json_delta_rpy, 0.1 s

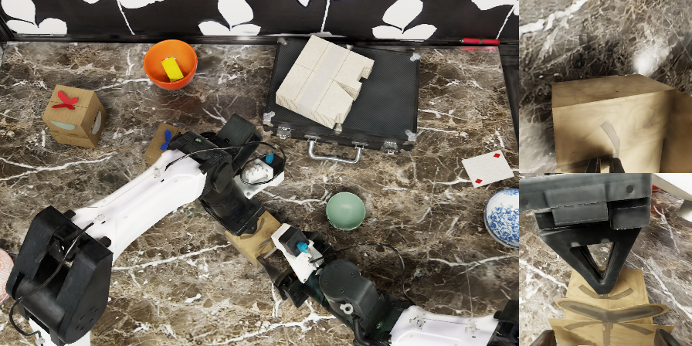R 234 -16 84, 64 66 -38, 72 -69 1, 65. L 281 34 65, -15 -32 -93, -67 -67 34, 7. Camera -1 -3 939, 40 2 -92, 1 -100 -2

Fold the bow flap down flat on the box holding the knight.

{"right": {"position": {"x": 4.5, "y": 4.1, "z": -3.8}, "grip": 0.63}, "left": {"position": {"x": -0.1, "y": 3.3, "z": 5.7}, "rotation": {"roll": 0.1, "pitch": 0.4, "yaw": -0.2}, "grip": 0.07}}
